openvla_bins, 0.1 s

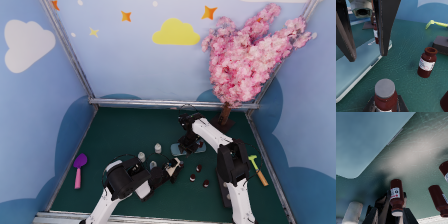R 92 231 847, -17 81 57, 78 46 -42, 31. L 68 298 857, 78 -30 54, 60 58 -54, 25. Camera 860, 0 -68 -73

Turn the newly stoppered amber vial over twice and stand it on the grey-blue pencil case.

130 122 125 131 127 130 88 128 128 128 128 128 128 1
